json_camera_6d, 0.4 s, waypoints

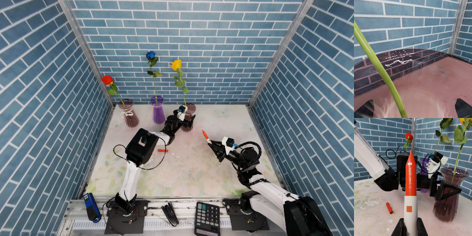R 179 133 761, -82 -48 32, 57 -66 49, 14. L 74 -32 972, 61 -60 53, 80 46 -39, 92. Camera 888, 1 -64 -77
{"right": {"position": [0.179, 0.133, 0.761], "rotation": [0.024, -0.578, -0.816, 0.572, -0.661, 0.485], "gripper": 0.014}, "left": {"position": [0.074, -0.032, 0.972], "rotation": [0.012, -0.656, -0.754, 0.796, 0.463, -0.390], "gripper": 0.092}}

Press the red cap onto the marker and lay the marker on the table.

{"right": {"position": [0.190, 0.137, 0.825], "rotation": [-0.385, -0.264, -0.884, 0.528, -0.849, 0.024], "gripper": 0.000}, "left": {"position": [0.023, 0.022, 0.947], "rotation": [0.113, -0.687, -0.718, 0.790, 0.500, -0.354], "gripper": 0.087}}
